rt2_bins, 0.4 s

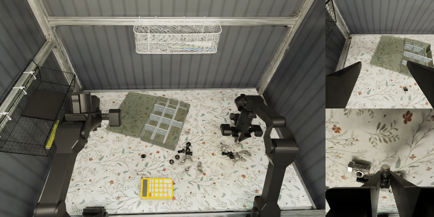R 356 -315 50, -18 2 -98, -5 -100 -1, 13. L 349 297 292, 76 -2 -65, -2 -100 1, 86. Camera -116 66 887, 63 -1 -77, -2 -100 0

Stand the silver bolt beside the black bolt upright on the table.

0 141 115 129 134 81 117 255 128 128 128 128 128 128 0
